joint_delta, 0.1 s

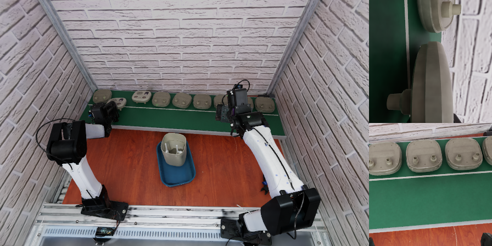R joints 20 84 84 -43 15 13, 407 -205 288, 74 0 -67, 0 -100 0, 91. L joints 15 109 53 37 3 -89, 506 420 126, 92 18 -34, 33 6 94, 25. Camera -106 -87 877, 58 10 -80, 14 -99 -2

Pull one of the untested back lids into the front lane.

R500500500500500500501 L519418397532532510488
